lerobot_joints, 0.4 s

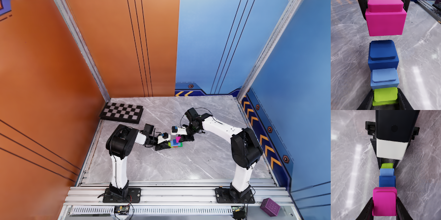R joints 31 109 80 -46 -31 -61, 302 -24 95, -7 55 -83, 99 10 -2, 31. L joints -19 117 49 10 59 52, 299 46 13, -3 -90 -44, -100 2 3, 32. Camera -121 59 900, 64 1 -77, 1 -100 -1
{"right_j1.pos": 31.3, "right_j2.pos": 109.0, "right_j3.pos": 79.6, "right_j4.pos": -46.4, "right_j5.pos": -31.3, "right_j6.pos": -61.4, "right_grip.pos": 33, "left_j1.pos": -19.4, "left_j2.pos": 117.3, "left_j3.pos": 48.7, "left_j4.pos": 10.0, "left_j5.pos": 58.8, "left_j6.pos": 52.4, "left_grip.pos": 34}

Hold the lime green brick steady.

{"right_j1.pos": 31.5, "right_j2.pos": 109.1, "right_j3.pos": 79.4, "right_j4.pos": -46.4, "right_j5.pos": -31.4, "right_j6.pos": -61.2, "right_grip.pos": 21, "left_j1.pos": -19.4, "left_j2.pos": 117.3, "left_j3.pos": 48.7, "left_j4.pos": 10.0, "left_j5.pos": 58.8, "left_j6.pos": 52.4, "left_grip.pos": 21}
